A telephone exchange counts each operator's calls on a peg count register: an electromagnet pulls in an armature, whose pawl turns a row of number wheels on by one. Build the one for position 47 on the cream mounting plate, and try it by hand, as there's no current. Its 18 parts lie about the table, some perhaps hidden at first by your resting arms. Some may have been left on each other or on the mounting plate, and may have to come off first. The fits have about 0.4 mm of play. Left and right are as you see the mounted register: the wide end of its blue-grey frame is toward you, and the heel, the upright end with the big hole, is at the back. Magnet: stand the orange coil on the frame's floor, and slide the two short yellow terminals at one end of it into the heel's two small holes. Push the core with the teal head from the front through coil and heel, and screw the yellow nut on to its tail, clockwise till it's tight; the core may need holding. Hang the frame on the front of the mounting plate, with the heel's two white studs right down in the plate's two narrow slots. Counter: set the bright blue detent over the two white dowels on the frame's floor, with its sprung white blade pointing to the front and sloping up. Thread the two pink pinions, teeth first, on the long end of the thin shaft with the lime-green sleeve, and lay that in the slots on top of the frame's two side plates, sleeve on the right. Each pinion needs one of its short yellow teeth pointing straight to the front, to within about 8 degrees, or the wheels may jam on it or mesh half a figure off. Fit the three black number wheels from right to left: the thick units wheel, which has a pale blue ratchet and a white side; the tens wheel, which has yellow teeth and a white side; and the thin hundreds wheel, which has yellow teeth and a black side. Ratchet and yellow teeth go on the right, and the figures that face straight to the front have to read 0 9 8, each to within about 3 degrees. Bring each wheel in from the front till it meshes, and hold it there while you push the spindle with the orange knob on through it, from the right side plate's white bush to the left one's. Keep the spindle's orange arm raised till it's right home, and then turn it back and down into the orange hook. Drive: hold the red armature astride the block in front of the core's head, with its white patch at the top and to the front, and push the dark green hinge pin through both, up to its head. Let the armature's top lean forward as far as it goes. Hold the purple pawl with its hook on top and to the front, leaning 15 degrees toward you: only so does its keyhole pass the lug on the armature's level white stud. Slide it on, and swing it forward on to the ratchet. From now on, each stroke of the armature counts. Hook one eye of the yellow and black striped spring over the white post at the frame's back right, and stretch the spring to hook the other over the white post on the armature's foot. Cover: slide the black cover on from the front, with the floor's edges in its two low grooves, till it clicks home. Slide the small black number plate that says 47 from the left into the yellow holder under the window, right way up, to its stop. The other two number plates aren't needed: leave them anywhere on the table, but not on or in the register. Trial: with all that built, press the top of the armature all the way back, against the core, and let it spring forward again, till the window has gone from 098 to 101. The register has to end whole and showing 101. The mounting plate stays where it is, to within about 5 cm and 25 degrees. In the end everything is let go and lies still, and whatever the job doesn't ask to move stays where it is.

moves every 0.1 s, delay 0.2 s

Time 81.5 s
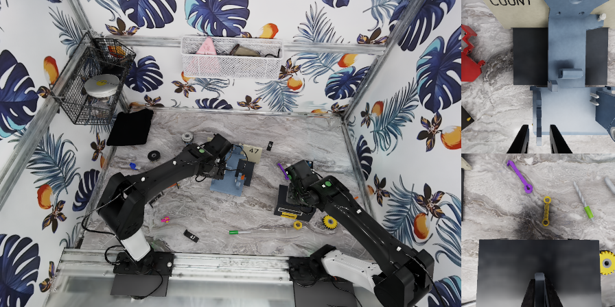C555 R569697343510591539598499479010 L490703368510592538597499477020

R526483538510494501491
R527484539510494501491
R527483540510494501491
R528479542511495500491
R529475545512495500491
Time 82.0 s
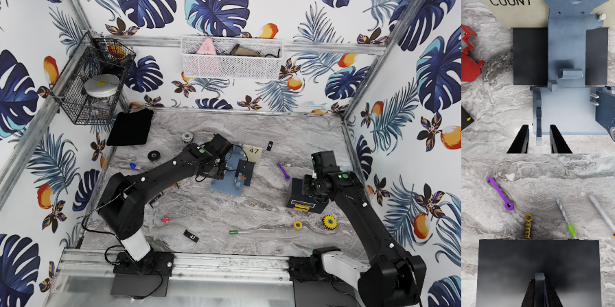C555 R583699351508592538598500478010 L490703368510592538597499477020

R530474545513495499491
R531475546512496499491
R532476546512497498491
R531476547512498498491
R529477550512498498491
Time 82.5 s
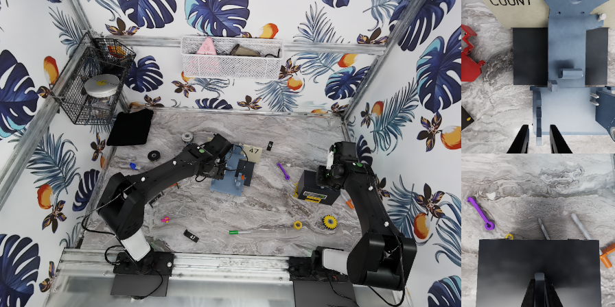C555 R596699361507592539598502479010 L490703368510592538597499477020

R527478553511499497491
R525479553511499497491
R521480555510500497491
R517481557510500498491
R513481555510500498491
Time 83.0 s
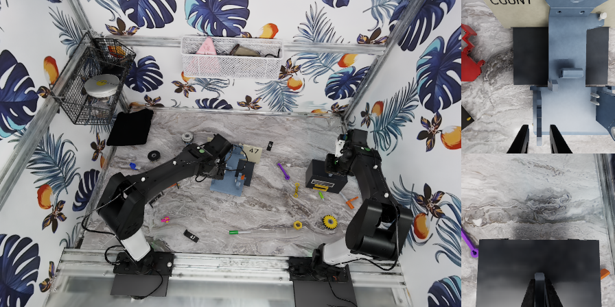C555 R606700375507592539598502478010 L490703368510592538597499477020

R510483556510500498491
R507484556509500498491
R506484554509501498491
R503484555509501498491
R501484553508501498491
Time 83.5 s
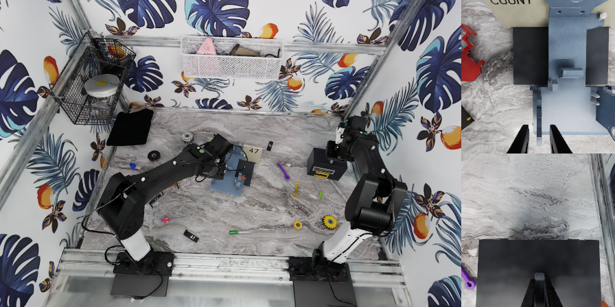C555 R610702392507591540598502479010 L490703368510592538597499477020

R502483551508501498491
R502483540508502498491
R503487531507502498491
R502489527507502498491
R503490528507502497491
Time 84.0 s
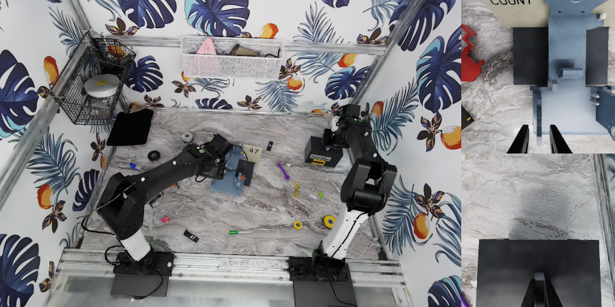C555 R610704406506591542598503480010 L490703368510592538597499477020

R502490527508502497491
R502488524508502498491
R502491519507502498491
R502493517506502498491
R502496515506502499491
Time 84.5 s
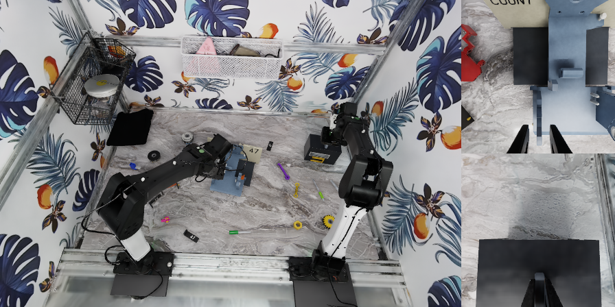C555 R611705410507590543598502480010 L490703368510592538597499477020

R502499514505502499491
R501501513505502499491
R501501511504502499491
R500501510504501499491
R500501508503501500491
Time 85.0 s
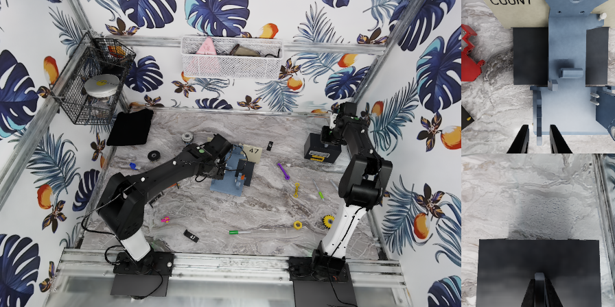C555 R611705412508589545598501480010 L490703368510592538597499477020

R500500508
R499500507
R499500507
R500500506
R499500505
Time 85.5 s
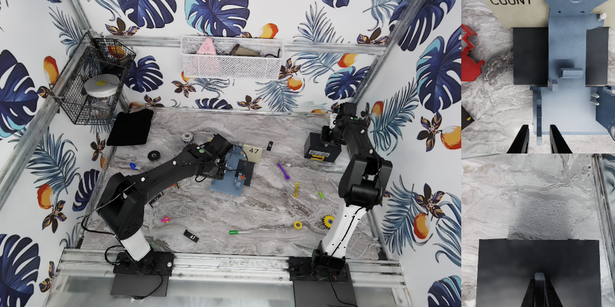C555 R612705412508589546598501480010 L490703368510592538597499477020

R499500504
R499500502
hold
hold
hold
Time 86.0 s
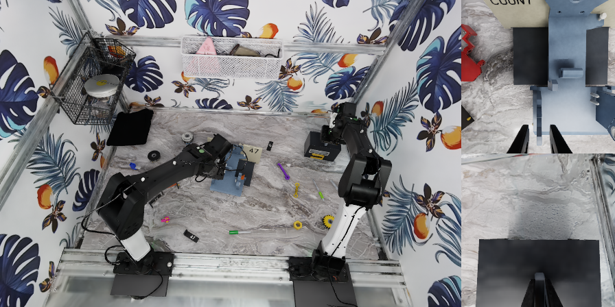C555 R612706414509588547598501479010 L490703368510592538597499477020

R499500500499500500517 L501508505
R499500499499500500517 L502516510500501500500
R498494494499500500514 L502520511
R499481489499500500500 L502522511
R497467481500499499500 L501523510
R494456473501497499500 L500522510498501501500
R487452466502494499524 L500517508
